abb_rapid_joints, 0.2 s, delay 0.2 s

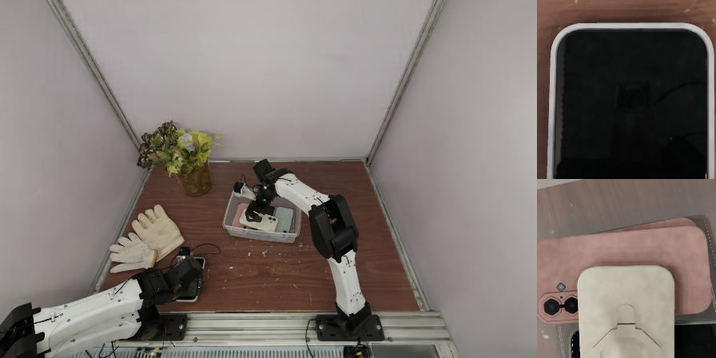R joints 31 122 101 -49 -19 -35, 387 1 101, 10 44 -89, 95 -32 -5, 93. L joints -52 49 17 -42 -19 -48, 138 222 23, 42 0 -91, -2 -100 -1, 76. Camera -132 -70 871, 66 1 -75, 0 -100 -2
T_ROB_R: MoveAbsJ [31.4,121.6,101.1,-49.4,-18.5,-35.2], vmax, fine, tool0;
T_ROB_R: g_MoveTo 93.4;
T_ROB_L: MoveAbsJ [-51.6,49.3,17.2,-41.6,-19.1,-47.8], vmax, fine, tool0;
T_ROB_L: g_MoveTo 76.1;

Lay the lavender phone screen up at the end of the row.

T_ROB_R: MoveAbsJ [31.4,122.0,101.0,-49.8,-18.8,-35.9], vmax, fine, tool0;
T_ROB_R: g_MoveTo 93.8;
T_ROB_L: MoveAbsJ [-51.8,48.5,15.8,-38.5,-21.5,-48.4], vmax, fine, tool0;
T_ROB_L: g_MoveTo 60.4;
